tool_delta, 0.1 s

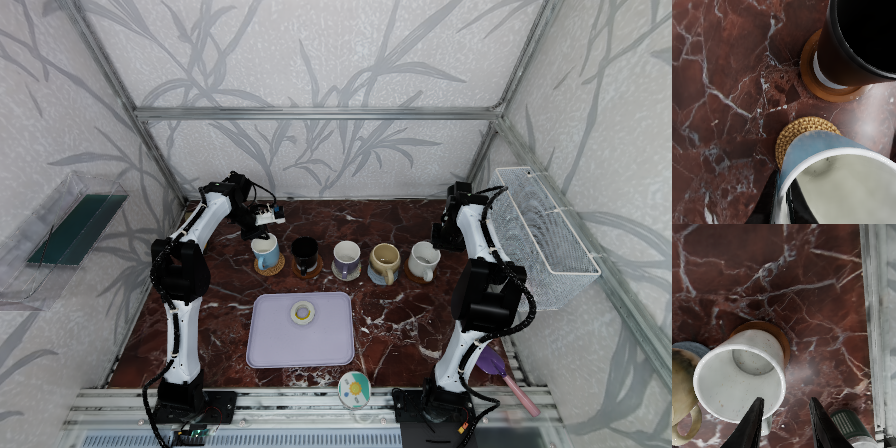R 331 742 517, 8 98 17, 97 -4 -24, 38. L -235 776 592, 38 92 10, 21 2 -98, 8. Camera 883, 0 77 64, 100 0 0

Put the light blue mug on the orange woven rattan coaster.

R500500500500500500501 L498496505503501501492
